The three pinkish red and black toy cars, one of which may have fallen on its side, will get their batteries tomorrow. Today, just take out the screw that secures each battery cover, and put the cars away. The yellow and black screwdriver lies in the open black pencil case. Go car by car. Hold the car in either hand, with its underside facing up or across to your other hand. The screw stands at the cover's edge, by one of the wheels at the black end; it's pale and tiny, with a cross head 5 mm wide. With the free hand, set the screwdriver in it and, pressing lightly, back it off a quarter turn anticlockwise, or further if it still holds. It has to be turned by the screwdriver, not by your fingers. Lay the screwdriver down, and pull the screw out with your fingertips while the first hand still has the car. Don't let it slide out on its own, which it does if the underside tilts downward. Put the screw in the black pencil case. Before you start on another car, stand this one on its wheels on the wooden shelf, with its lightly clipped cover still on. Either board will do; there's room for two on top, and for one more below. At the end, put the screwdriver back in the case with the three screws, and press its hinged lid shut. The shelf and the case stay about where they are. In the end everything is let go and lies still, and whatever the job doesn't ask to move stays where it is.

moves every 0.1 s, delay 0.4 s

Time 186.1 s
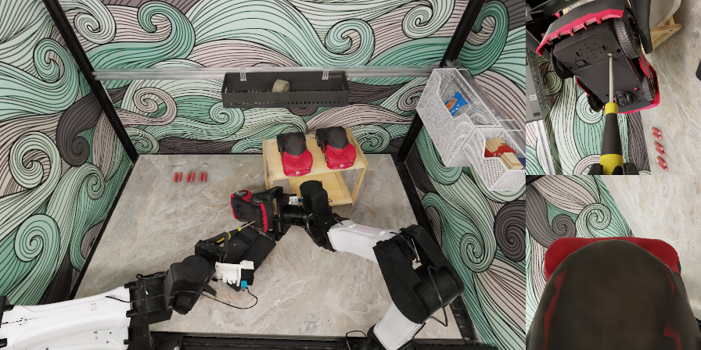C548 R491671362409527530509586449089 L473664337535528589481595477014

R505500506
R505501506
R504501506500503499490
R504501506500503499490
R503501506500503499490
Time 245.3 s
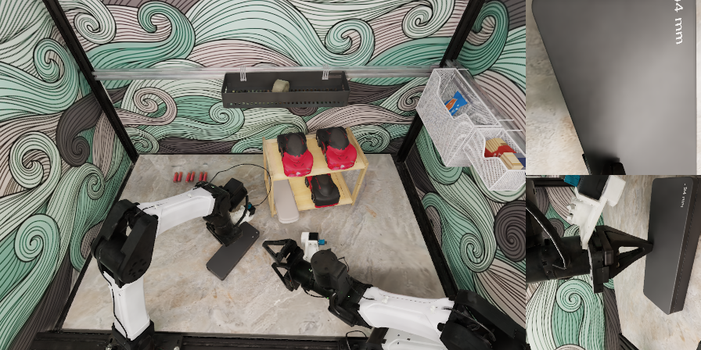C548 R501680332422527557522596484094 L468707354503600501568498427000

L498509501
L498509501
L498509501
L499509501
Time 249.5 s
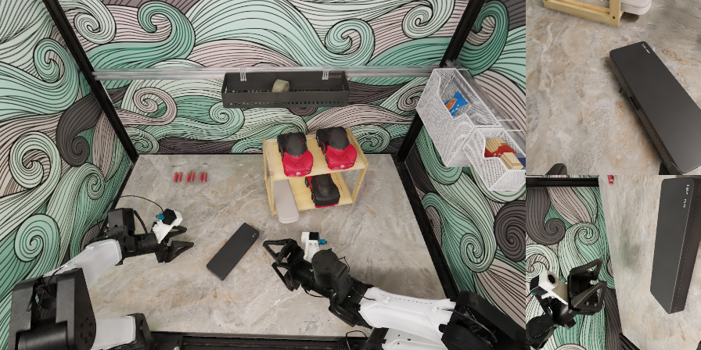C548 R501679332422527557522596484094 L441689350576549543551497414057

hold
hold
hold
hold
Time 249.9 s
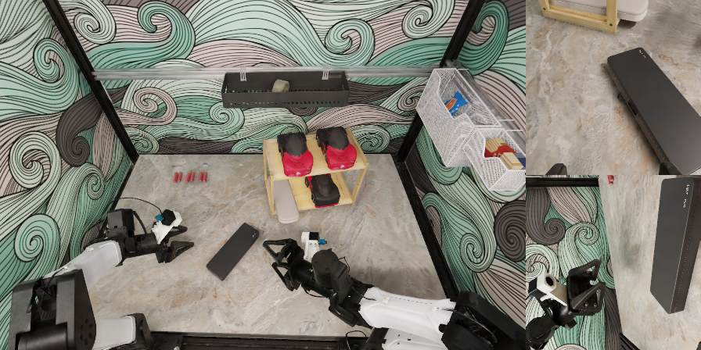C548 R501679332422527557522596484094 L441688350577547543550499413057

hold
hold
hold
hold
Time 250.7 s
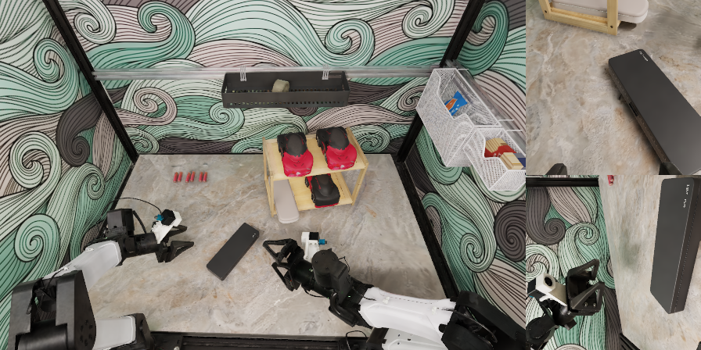C548 R501679332422527557522596484094 L441688350577547544550499413057

hold
hold
hold
hold
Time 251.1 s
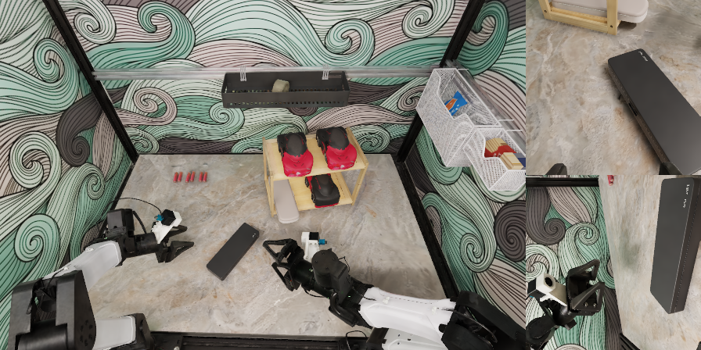C548 R501679332422527557522596484094 L441688350577547544550499413057

done
